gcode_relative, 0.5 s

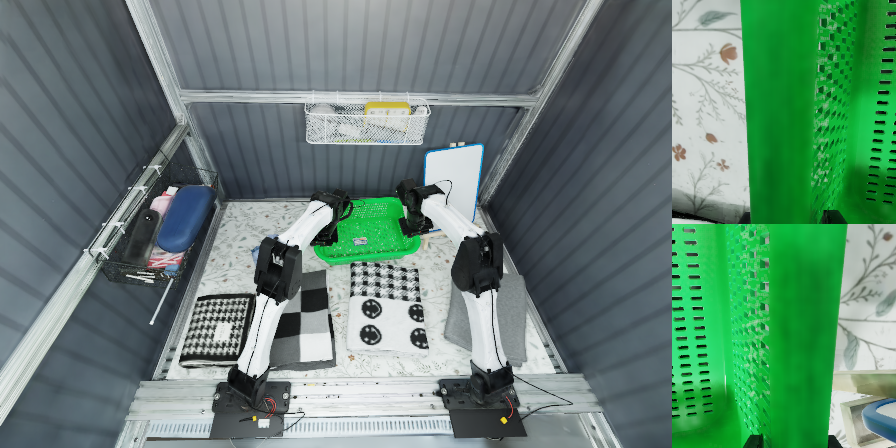R 483 -208 95, 22 -23 -95, 11 -96 26, 24. L 446 143 89, 19 26 -95, 12 -96 -24, 26. Camera -131 90 864, 65 -1 -76, -1 -100 1

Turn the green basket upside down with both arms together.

T1 G91 G1 X-2.6 Y8.6 Z15.7 A4.4 B-15.1 C-0.2 S12.7
T2 G91 G1 X-0.6 Y10.9 Z17.4 A1.8 B-15.8 C-0.3 S15.9
